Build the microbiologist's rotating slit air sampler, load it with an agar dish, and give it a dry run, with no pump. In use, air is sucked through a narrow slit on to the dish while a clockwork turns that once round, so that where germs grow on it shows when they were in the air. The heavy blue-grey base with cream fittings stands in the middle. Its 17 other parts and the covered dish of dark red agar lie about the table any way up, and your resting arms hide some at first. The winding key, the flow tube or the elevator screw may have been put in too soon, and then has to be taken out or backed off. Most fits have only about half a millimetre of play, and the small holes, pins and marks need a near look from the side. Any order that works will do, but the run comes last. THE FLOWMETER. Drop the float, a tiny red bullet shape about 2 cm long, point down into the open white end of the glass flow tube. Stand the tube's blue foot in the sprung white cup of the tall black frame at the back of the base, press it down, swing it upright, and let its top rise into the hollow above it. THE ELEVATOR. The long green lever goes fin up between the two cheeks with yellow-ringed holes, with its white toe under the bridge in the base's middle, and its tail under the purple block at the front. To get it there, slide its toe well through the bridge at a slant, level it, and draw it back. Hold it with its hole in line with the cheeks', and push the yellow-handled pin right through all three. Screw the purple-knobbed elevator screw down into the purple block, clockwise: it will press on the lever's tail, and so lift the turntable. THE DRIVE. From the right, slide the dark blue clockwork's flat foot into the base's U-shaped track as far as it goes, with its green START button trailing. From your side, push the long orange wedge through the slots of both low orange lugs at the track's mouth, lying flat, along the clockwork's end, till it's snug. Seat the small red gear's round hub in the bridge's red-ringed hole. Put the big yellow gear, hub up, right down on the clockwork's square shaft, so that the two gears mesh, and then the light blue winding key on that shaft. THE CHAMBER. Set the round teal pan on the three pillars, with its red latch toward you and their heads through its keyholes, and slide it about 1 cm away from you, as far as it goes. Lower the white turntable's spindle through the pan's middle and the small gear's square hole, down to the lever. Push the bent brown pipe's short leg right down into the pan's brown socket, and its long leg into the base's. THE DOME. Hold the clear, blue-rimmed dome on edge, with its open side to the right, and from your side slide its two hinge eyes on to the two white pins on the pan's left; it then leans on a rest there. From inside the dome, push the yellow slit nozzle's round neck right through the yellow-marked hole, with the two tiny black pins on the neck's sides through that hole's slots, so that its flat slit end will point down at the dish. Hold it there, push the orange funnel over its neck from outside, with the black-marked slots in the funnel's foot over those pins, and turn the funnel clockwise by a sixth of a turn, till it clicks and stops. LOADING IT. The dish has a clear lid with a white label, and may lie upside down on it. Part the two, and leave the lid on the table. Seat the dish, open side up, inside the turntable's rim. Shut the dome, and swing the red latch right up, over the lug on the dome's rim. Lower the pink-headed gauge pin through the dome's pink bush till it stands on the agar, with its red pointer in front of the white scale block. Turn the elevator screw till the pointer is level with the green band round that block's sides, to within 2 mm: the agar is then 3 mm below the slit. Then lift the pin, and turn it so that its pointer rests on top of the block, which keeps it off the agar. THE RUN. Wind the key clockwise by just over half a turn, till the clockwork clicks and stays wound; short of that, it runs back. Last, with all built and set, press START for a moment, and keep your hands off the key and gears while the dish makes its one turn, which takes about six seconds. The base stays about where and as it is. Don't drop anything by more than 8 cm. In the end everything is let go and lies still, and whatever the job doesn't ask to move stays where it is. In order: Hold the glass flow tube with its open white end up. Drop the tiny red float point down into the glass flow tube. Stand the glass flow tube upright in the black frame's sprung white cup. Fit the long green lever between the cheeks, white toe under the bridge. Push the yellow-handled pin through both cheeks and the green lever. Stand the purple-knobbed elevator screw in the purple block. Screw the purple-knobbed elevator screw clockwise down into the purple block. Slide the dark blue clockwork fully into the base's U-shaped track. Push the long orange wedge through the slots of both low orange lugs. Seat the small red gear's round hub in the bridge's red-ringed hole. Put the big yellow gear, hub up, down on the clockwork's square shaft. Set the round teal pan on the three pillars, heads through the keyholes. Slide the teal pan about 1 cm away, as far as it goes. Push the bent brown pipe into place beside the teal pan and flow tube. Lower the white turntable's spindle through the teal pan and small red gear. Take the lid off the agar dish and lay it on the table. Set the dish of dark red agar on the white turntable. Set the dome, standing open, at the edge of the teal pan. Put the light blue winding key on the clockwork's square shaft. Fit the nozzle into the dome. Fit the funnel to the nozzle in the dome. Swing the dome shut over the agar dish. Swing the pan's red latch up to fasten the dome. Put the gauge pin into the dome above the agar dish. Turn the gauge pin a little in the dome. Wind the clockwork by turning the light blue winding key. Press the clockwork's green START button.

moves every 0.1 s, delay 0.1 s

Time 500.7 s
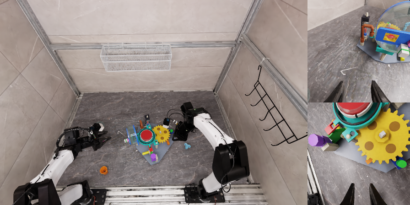C550 R531694339461592497536518592024 L435691344572544554560500420039

R567519503506516462500
R547523497501510473500
R532528491496506482500
R520522492495504489500
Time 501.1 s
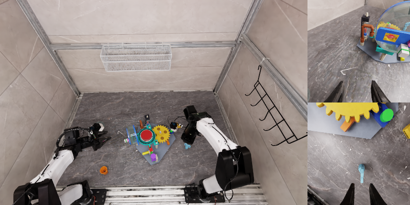C550 R548701338492600504551500586024 L435691344572544554560500420039

R513513495496502493500
R510506499498502495500
R508506499497501495500
R508506497497501495500
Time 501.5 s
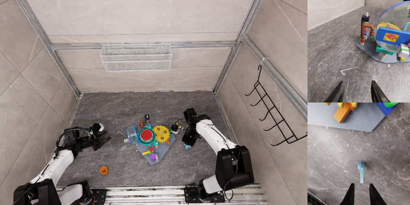C550 R550704337496600504552499585024 L435691344572544554560500420039

R508506496496501495500
R506505496496501496500
R505505496496501497500
R503502497
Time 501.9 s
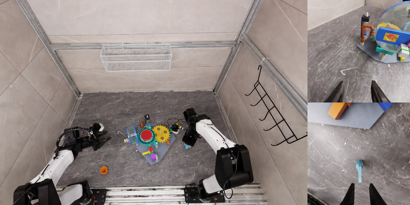C550 R551705338499600503553498585024 L435691344572544554560500420039

R501500497
R500499498
hold
hold
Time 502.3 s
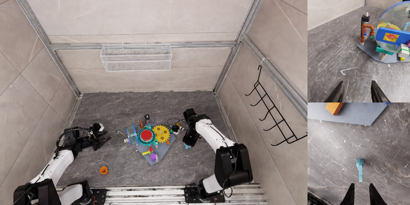C550 R552705337500600501553499585024 L435691344572544554560500420039

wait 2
R499499502
R499499502
R498506502
R498512502500499501500
R498512501
